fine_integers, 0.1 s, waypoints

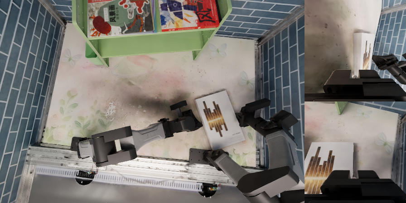R 226 -430 21, 58 26 -78, 38 -92 -2, 0. L 154 -251 18, 32 -77 -55, 21 -51 84, 0. Camera 144 1 756, 15 1 -99, 9 -100 0
22605,-42996,2088,-27743,-5435,-9789,0,15404,-25116,1816,21171,4191,2271,0

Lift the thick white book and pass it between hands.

22311,-42020,2488,-27755,-5352,-9897,0,15660,-25694,1416,21223,4246,2273,0
